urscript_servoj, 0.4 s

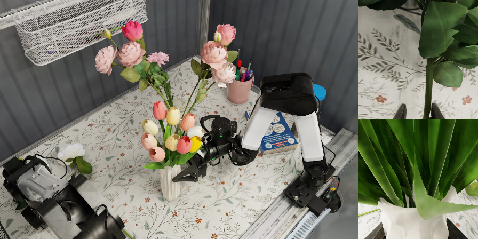R joints 36 113 33 78 -38 -2, 281 36 128, 26 96 -4, 97 -26 -1, 60. L joints 6 122 93 -54 1 0, 433 351 43, 12 -1 -99, 10 -99 2, 27. Camera -115 385 891, 50 -48 -72, -69 -72 0
servoj([0.6334, 1.9767, 0.5727, 1.3550, -0.6661, -0.0348]) # right
rq_move(91) # right
servoj([0.1132, 2.1352, 1.6275, -0.9412, 0.0168, -0.0004]) # left
rq_move(181) # left

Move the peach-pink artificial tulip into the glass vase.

servoj([0.6333, 1.9767, 0.5712, 1.3572, -0.6656, -0.0348]) # right
rq_move(105) # right
servoj([0.0979, 1.9423, 1.5898, -1.0386, 0.0735, -0.0072]) # left
rq_move(177) # left
